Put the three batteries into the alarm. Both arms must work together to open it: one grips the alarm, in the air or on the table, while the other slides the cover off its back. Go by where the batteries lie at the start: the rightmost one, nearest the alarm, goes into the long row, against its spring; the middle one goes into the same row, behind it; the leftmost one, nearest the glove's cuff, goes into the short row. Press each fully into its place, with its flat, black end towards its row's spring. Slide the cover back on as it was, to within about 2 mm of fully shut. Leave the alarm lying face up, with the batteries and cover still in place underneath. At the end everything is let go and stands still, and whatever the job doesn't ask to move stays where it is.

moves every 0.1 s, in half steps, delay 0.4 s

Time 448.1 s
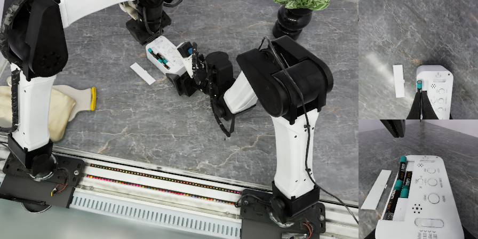C566 R495674371434537566571500571075 L476655382484596522576497565000

R503512495 L502536500496500509500
R503512495 L502534500496500509500
R503512495 L502528500498500509500
R503512495 L502518500499500506500
R503512495 L502514502
R503512495 L502514502
R503512495 L502514502
R503512495 L500512502
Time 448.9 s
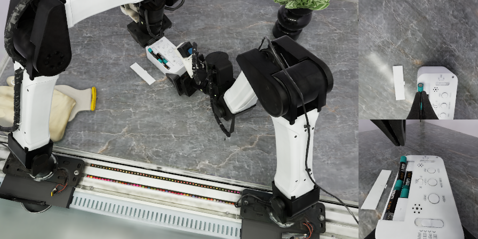C566 R495674371434537566571500571075 L475658381483596521576499565000

R503512495 L500506502
R503512495
R503512495 L503496503
R503512495
R503512495
R503512495
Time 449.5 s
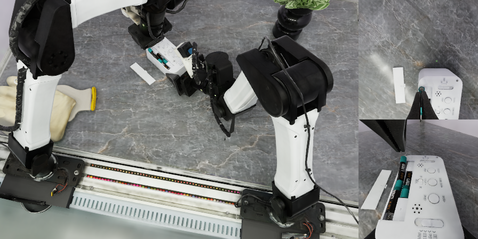C566 R495674371434537566571500571075 L475660381480596520576502565000

R503512493
R503512495 L493504504502500500500
R503512495 L486504511
R503512495 L479506517503500497500
R503512495 L476508520505500497500
R503512495 L477504517
R503512495 L487494515505500495500
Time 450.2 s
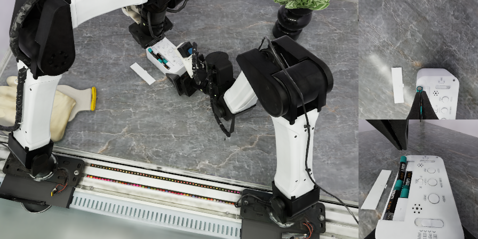C566 R495674371434537566571500571075 L476660382481596521575501566000

R503512493 L496484511505502495500
R503512495 L495484507505502495500
R503512495 L495484505
R503512495 L495484505
R503512495 L495484503
